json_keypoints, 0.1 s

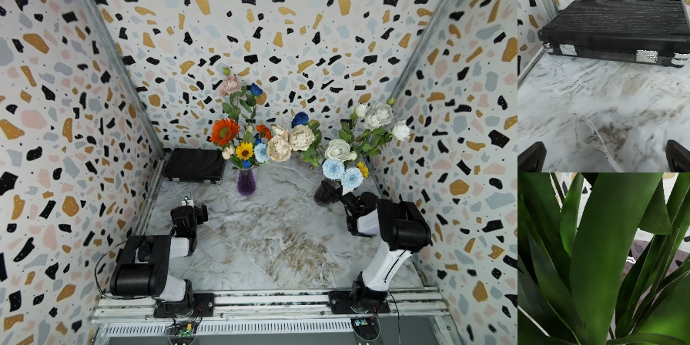R 434 -272 157, 89 45 4, 45 -89 0, 71. L 354 338 73, 88 21 -43, 19 -98 -9, 93. Camera -130 61 881, 64 -2 -76, -2 -100 1
{"right": {"points": [326.7, -326.2, 152.7, 413.3, -231.5, 156.9, 454.3, -313.1, 157.1]}, "left": {"points": [249.0, 312.8, 124.6, 365.1, 282.8, 67.8, 343.6, 393.3, 78.2]}}

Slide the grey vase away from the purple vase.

{"right": {"points": [314.7, -340.1, 153.9, 400.1, -245.6, 158.6, 440.8, -321.7, 157.7]}, "left": {"points": [249.0, 312.8, 124.7, 365.1, 282.8, 67.9, 343.7, 393.3, 78.3]}}
